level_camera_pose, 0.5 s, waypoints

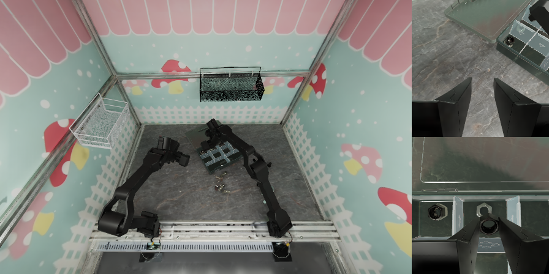R 43 827 611, -18 93 33, 88 0 48, 17. L -160 739 483, 28 74 61, 91 -1 -41, 23. Camera 895, 0 77 64, 100 0 0
R511707403482593533588500548017 L460685371528574561591499459023

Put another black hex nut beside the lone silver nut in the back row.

R510713405482593533588500548032 L460685371528574561591499459024
